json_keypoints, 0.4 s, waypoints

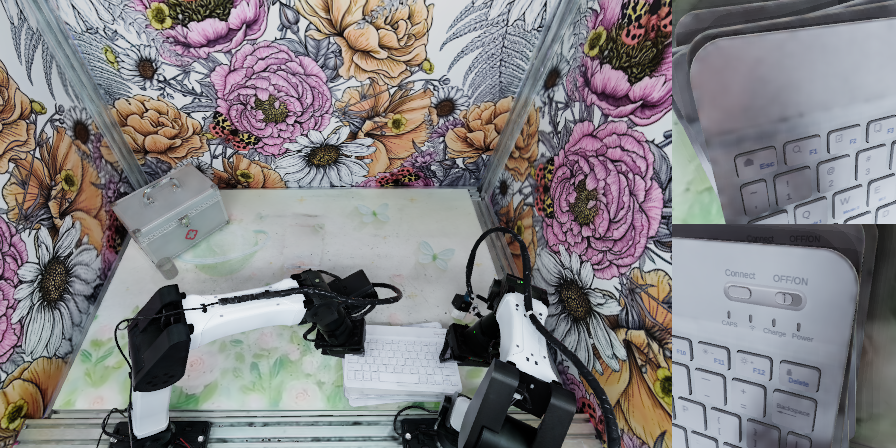R 133 -317 94, -4 35 -93, -5 -94 -35, 40. L 150 -101 95, -12 -32 -94, -11 -94 33, 41. Camera -147 -66 877, 65 0 -76, -1 -100 0
{"right": {"points": [138.6, -359.7, 206.1, 135.0, -289.5, 104.3, 131.9, -345.2, 83.5]}, "left": {"points": [164.0, -63.6, 208.4, 146.7, -130.1, 105.4, 153.6, -72.8, 85.3]}}

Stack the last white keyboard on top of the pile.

{"right": {"points": [134.5, -359.6, 196.3, 131.9, -283.9, 98.5, 131.6, -338.5, 74.4]}, "left": {"points": [163.6, -80.0, 206.4, 155.7, -157.5, 110.2, 162.1, -103.0, 84.8]}}
